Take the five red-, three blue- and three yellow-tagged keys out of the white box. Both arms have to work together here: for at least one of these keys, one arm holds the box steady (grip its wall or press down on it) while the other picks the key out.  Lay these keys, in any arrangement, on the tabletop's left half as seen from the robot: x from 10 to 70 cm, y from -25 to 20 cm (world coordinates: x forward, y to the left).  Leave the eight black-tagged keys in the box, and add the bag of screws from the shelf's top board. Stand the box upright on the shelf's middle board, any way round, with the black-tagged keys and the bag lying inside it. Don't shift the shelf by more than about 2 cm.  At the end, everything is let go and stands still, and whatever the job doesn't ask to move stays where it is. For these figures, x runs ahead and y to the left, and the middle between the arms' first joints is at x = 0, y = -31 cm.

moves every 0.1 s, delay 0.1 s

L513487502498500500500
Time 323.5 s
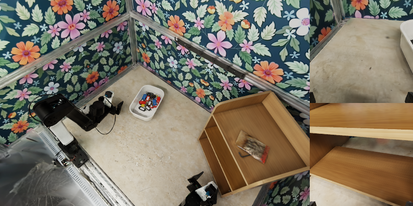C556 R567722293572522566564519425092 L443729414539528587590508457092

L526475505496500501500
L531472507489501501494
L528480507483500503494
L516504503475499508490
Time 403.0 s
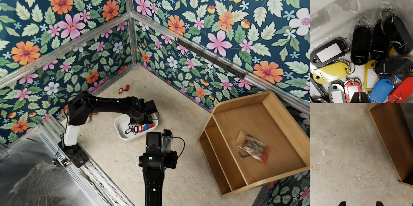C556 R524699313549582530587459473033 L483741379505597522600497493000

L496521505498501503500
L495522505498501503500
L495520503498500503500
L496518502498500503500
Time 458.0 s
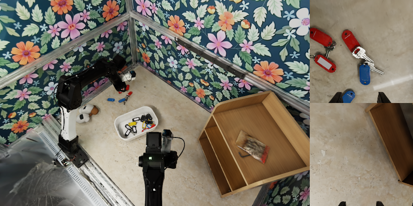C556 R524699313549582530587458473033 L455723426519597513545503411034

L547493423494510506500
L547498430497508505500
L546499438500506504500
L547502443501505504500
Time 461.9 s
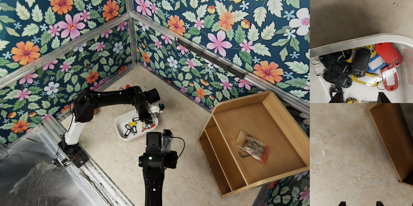C556 R524699313549582530587458473033 L491736381513599503522500402034

L506531502
L505531502
L503532501
L501533500498500503500
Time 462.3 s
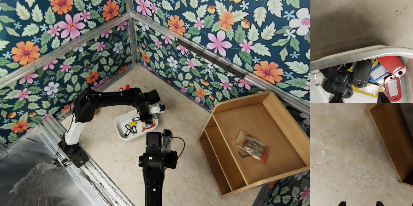C556 R524699313549582530587458473033 L493739382517599505522501402034

L499529499498500503500
L500528499498500503500
L500529499498500503500
L500530499498500504500
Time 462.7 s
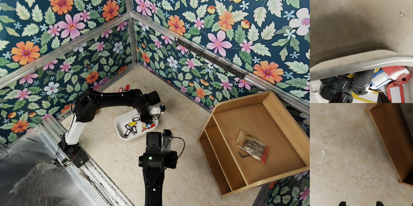C556 R524699313549582530587458473033 L494741382517598505522501402034

L498530498498500504500
L497527498498500504500
L497524498498500504500
L498522499498500503500
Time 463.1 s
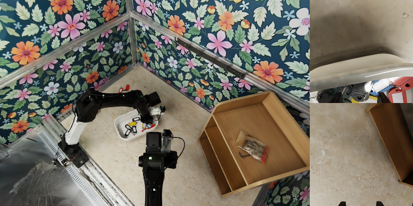C556 R524699313549582530587458473033 L494743383517598505522501402034

L498522498498500504500
L497519498498500503500
L497512498
L499503500
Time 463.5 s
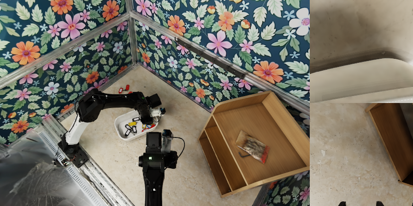C556 R524699313549582530587458473033 L493749382514599503522500402034

L502499500
hold
hold
L501499500500500500479
L501499500500500500479
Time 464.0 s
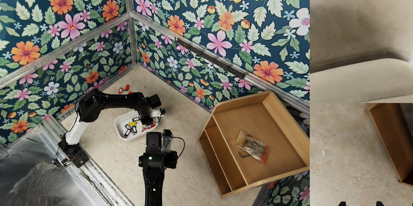C556 R524699313549582530587458473033 L493749382514599503522500402030

L500499500500500500488
L500499500500500500493
L500499500500500500493
L501499500500500500493
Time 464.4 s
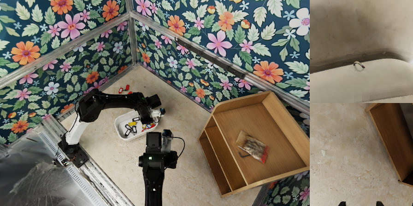C556 R524699313549582530587458473033 L493749382514599503522500402022

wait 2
L500488500
L500477500
L488474492
L475474484
L460480475
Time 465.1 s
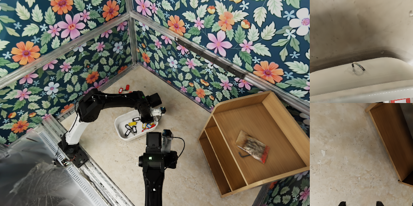C556 R524699313549582530587458473033 L492746382513599503522500403022

L456480472
L458484470501501497490
L461488471502501496490
L464494473502500496490
